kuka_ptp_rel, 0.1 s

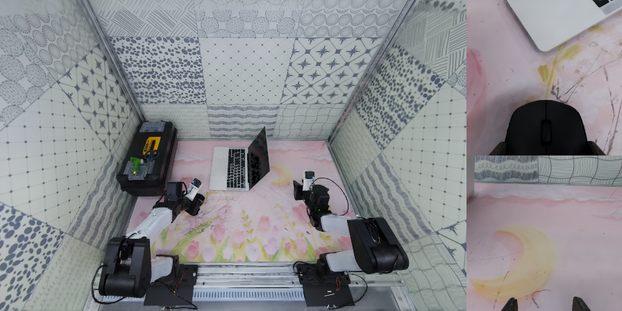R joints 4 82 19 43 -1 1, 374 -268 95, 93 9 -37, 9 -100 -3, 42. L joints -4 72 31 -13 18 25, 300 234 58, 52 -35 -78, -55 -83 1, 56. Camera -105 61 907, 63 -1 -78, -1 -100 0

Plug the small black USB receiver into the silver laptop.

R: PTP_REL {A1 1.80, A2 -2.76, A3 -0.58, A4 -2.19, A5 1.12, A6 -0.27}
R: GRIP(25.8)
L: PTP_REL {A1 -0.72, A2 0.43, A3 1.80, A4 -2.31, A5 -0.10, A6 -1.34}
L: GRIP(14.9)
